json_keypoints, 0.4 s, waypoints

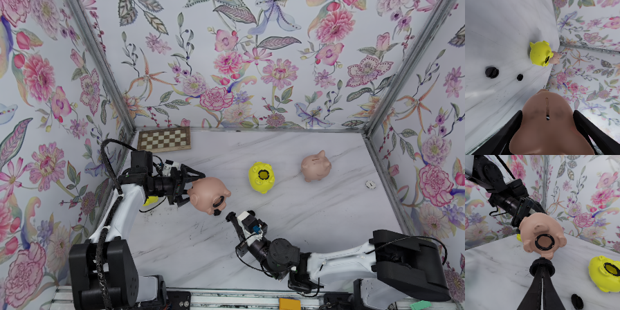R 188 74 198, 74 67 -1, 67 -74 6, 1. L 301 187 204, 31 -85 -42, 32 -33 89, 76. Camera -136 62 884, 64 2 -77, 1 -100 -1
{"right": {"points": [99.1, -6.5, 199.2, 180.9, 81.9, 197.2, 194.9, 66.5, 198.5]}, "left": {"points": [263.0, 289.3, 255.1, 315.7, 171.6, 247.0, 285.5, 202.8, 161.7]}}

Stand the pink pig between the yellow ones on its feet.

{"right": {"points": [122.4, 10.2, 204.3, 205.1, 97.7, 199.7, 217.8, 83.8, 206.4]}, "left": {"points": [262.7, 289.2, 254.3, 308.9, 178.3, 227.9, 291.5, 196.1, 179.2]}}
